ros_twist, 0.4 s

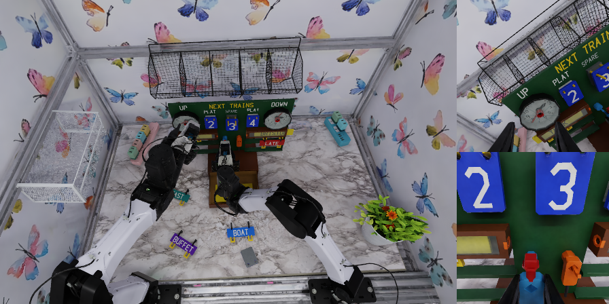R 480 47 150, 100 -2 1, -2 -100 -2, 25. L 412 167 341, 98 -19 -9, -21 -82 -54, 40. Camera -89 36 945, 57 0 -82, -3 -100 -2

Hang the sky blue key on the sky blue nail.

right_twist: {linear: {x: 0.004, y: -0.001, z: 0.000}, angular: {x: 0.00, y: 0.00, z: 0.00}}
right_gripper: {position: 0.014}
left_twist: {linear: {x: 0.000, y: 0.000, z: 0.000}, angular: {x: 0.00, y: 0.00, z: 0.00}}
left_gripper: {position: 0.040}
